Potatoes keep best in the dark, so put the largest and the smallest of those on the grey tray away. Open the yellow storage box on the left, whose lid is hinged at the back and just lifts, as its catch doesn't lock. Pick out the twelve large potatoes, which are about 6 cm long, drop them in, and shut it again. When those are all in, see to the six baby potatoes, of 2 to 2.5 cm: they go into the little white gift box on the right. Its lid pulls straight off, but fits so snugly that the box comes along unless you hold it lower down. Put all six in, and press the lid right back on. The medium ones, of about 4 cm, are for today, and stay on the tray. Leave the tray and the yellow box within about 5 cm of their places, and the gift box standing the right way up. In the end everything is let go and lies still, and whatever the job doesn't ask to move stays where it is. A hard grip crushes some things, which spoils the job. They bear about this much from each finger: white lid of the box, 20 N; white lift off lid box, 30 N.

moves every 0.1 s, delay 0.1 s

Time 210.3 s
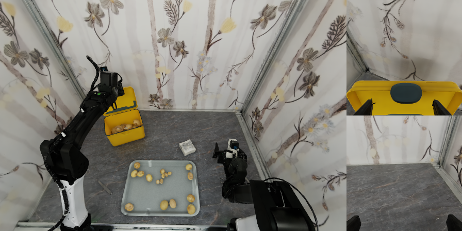C547 R573669355511514598599498489094 L420622415466540585593499537067

L499530517493502500500
L498528515494501500500
L498525515495501500500
L498524515495502500500
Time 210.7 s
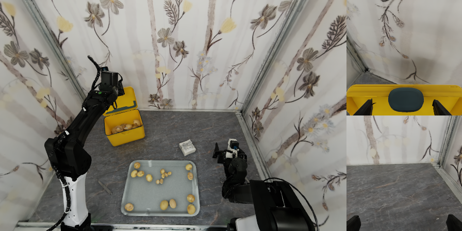C547 R573669355511514598599498489094 L419624419466542584593500537067

L499524513495502500500
L500524510495502500500
L501524508495501500495
L503524508495502500495
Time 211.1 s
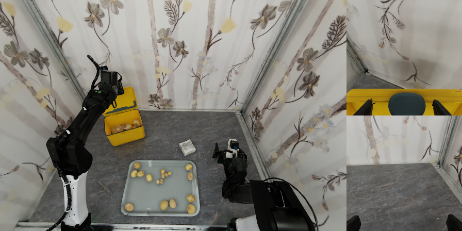C547 R573669355511514598599498489094 L418624420467542585593500537066

L502524508495501500494
L503524508495501500494
L502521507495501500494
L501514504497501500494
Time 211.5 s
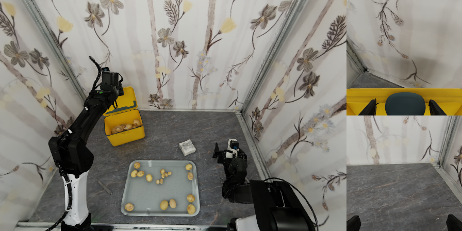C547 R573669355511514598599498489094 L419628421467544584593501536058

L501504501499501499494
L500496500501500499494
L501496500501500499494
L502496500501501500494
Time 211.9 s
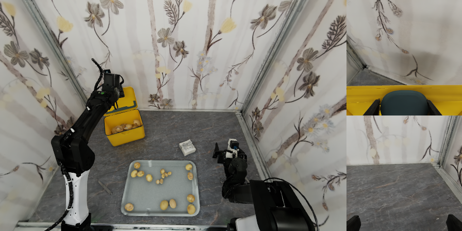C547 R573669355511514598599498489094 L418631422467546582593502536051

L502496500501500500495
L502496500501500500495
L501496500501500500507
L500496500
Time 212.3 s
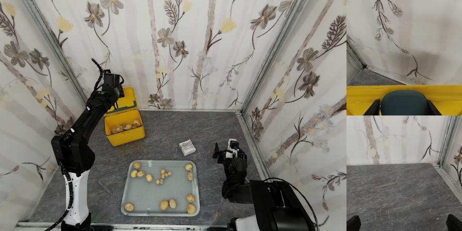C547 R573669355511514598599498489094 L418631422467546582593502536050

L500496500
L500496500
L500496500
L500497500
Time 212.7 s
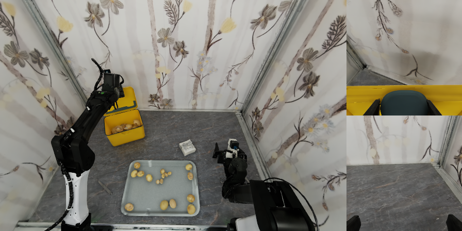C547 R573669355511514598599498489094 L418631422467546582593502536050

L499497500
L499497500
L499497500
L500497500
L500497500
L500497500
L499497500
L499497500
L499497500
L500497500
L500497500
L500497500
L500497500
L500497500
L499498500
L499498500
L500497500
L500498500
L500498500
R494500501495498499500 L504496489502500500500
R489500502490497498500 L509495477504500501500
R480498504484494497500 L513496465505500501500
R475500505478493496500 L516497457504500501500
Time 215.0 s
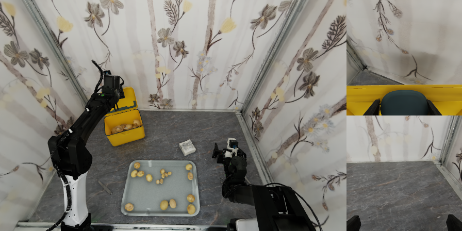C547 R572667355509518598600497491094 L420631418467543584593502536051

R473510503471492495500 L516503456504499501500
R474521499466493494500 L515507457504499502500
R475527495464493493500 L515512459504498502500
R476527492464493492500 L514516460504498502500
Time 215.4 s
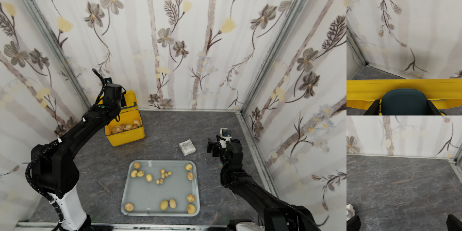C547 R562662360500535594600494502094 L425631405467538587594501535051

R477524491465493492500 L514522461504498502500
R477523491465493491500 L514526462503499502500
R477524490465492491500 L513531464503499502500
R477523489465492491500 L512535467502499502500
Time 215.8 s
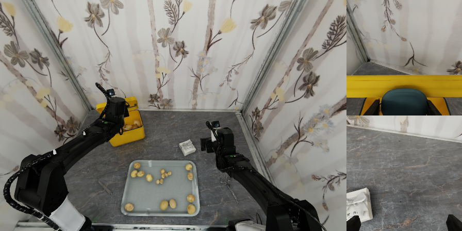C547 R553663362494560580599492513094 L430635393466531589594501535051

R478521488466492492500 L511540469502499502500
R477519487466492492500 L510544472502499502500
R476517485466491492500 L509548475501499502500
R476516484467491493500 L508551477500499502500
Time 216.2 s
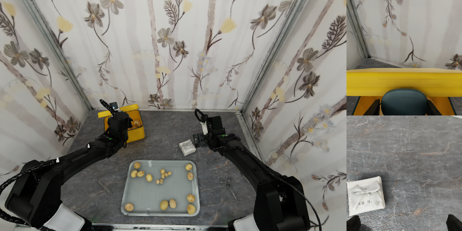C547 R543665365494582557597491524094 L433645382465523591593499536051

R485516481474493494500 L505543484
R488515479475493495500 L503544488498499502500
R489513479476493495500 L502544491497499503500
R485509486478493496500 L502549491497499503500
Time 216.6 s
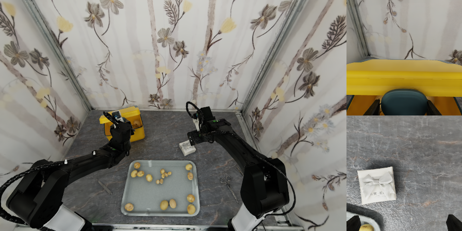C547 R539667364494591541595492531094 L435650379465518592593499535051

R488509485482494497500 L502546492495499502500
R492510482484495497500 L501546493494500502500
R495508483486496497500 L500546495493500502500
R495507487488496498500 L500546495492501502500
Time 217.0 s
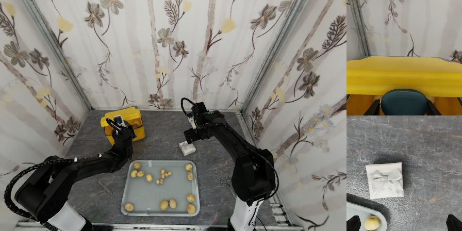C547 R535668364495596528593495536094 L436654377464513592593497537051

R494507488489496498500 L500546495491501502500
R495507488489497498500 L500546495491501502500
R494506489490497498500 L500546495490501502500
R494506489490497498500 L500547495490502502500
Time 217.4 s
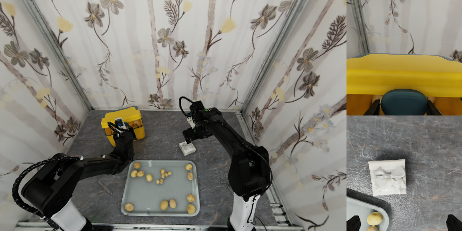C547 R533668364495597524593496537094 L436656377463511592593496537051

R496506489491497499500 L500545495489502503500
R497506489492497499500 L500543496489502503515
R498506489493497499500 L499541496489501503515
R499505490494498499500 L499538496489502503510
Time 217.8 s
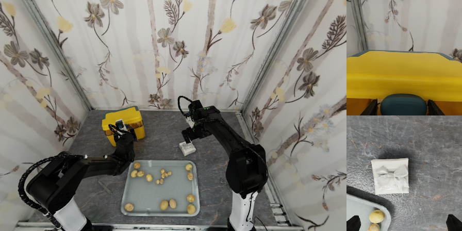C547 R533668363495598520592497538094 L436660377464511593593496537065

R499505491494498499500 L499535495489502503500
R498505492494498499500 L499534495489502503500
R498505493495498499500 L499530496490501503500
R499504494497499499500 L498521497493501503500
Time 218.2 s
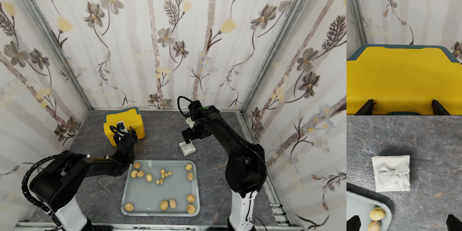C547 R532669362495598518592497539094 L436664376465514592593498536065

R500501496 L499511498496500501500
L499503499
hold
L500498501
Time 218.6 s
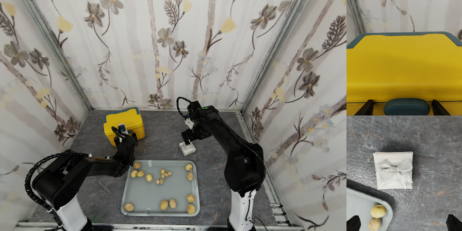C547 R532669361496599515592498540094 L436669375465519592593502535065

L500497501
L500497501
L500497501
L500497501
L500497501
L500497501
L500497501
L500497501
L500497501
L500497501
L500497501
L500497501
L500497501
L500497501
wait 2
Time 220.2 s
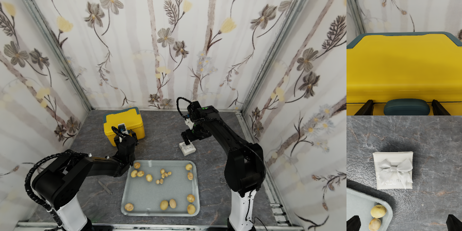C547 R532669361496599515592498540094 L436668375465519592593502536065

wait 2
L503500494500505501500
L506500489499509501500
L513501480498517502500
L519500474497522503500
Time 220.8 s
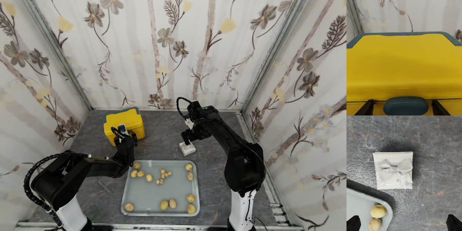C547 R532669361496599515592498540094 L437669374468519593595501532065

L528499480497526503524
L536500488497528503524
L541502497496530503512
L543505500495531504500
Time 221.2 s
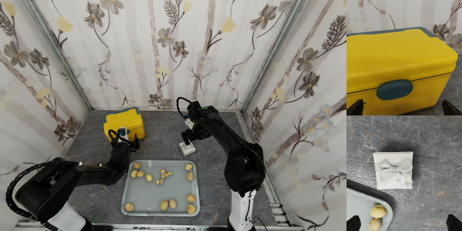C547 R532669361496599515592498540094 L444668369491521597600503508089

L544506501495531504500
L543505503495531505500
L544504504496531504500
L544506504495531504500
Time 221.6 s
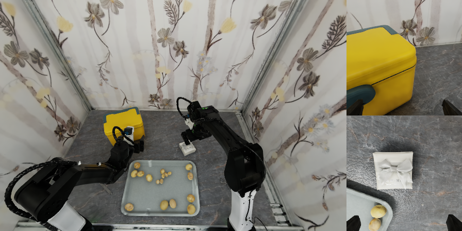C547 R532669361496599515592498540094 L455667371517523596598505481089

L544513501494531505500
L544518498493531506500
L544520495493531506500
L544520493493532505500
